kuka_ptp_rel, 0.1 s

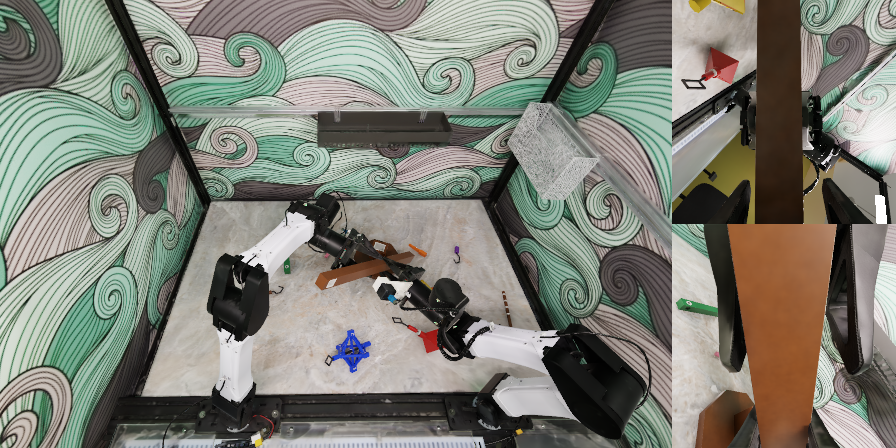R joints 38 77 22 53 -3 -55, 303 -58 204, 76 65 -2, 38 -42 83, 28. L joints -27 114 100 -67 74 -40, 281 -23 239, -40 -87 -28, 36 -43 83, 54. Camera -135 75 876, 65 -1 -76, -1 -100 1

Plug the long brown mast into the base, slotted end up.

R: PTP_REL {A1 -0.02, A2 0.07, A3 -0.03, A4 0.11, A5 -0.01, A6 0.00}
R: GRIP(0.0)
L: GRIP(55.1)
